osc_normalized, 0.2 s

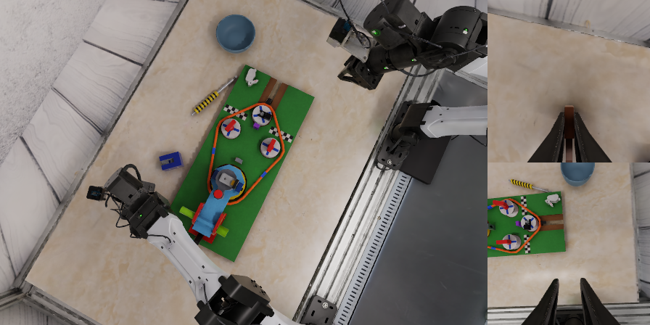R 242 -308 196, 42 0 -91, -8 -100 -3, 32. L 600 207 30, 55 18 -82, 27 -96 -3, 11. Camera 318 72 845, 6 -12 -99, -89 -46 0

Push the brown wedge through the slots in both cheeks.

[0.000, 0.000, 0.000, 0.000, 0.000, 0.000, 0.32, -0.079, -0.013, 0.220, -0.002, -0.007, -0.065, 1.00]
